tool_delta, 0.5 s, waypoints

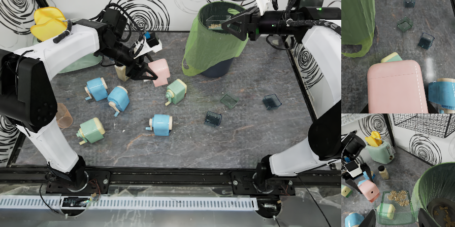R 172 378 515, -82 34 46, 55 25 79, 54. L -60 532 469, 76 65 0, 9 -10 -99, 56. Camera 703, 0 87 49, 100 0 0

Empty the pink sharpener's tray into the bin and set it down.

R536581504487501524496 L471441504545497468484
